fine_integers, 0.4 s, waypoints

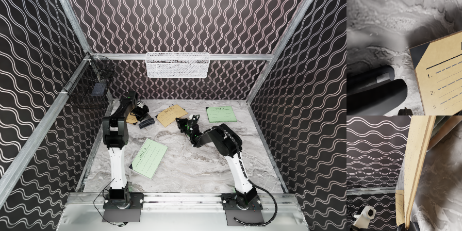R 501 24 63, 82 55 -19, -13 -16 -98, 3. L 510 219 78, 23 -52 -82, 37 -74 56, 0. Camera -118 53 879, 63 0 -78, 0 -100 0
50085,2436,6293,-16354,8109,-7475,263,50958,21936,7789,24818,5736,1472,0

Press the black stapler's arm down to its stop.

49061,3857,6336,-16525,7850,-7349,20,50954,21942,7802,24817,5728,1486,0
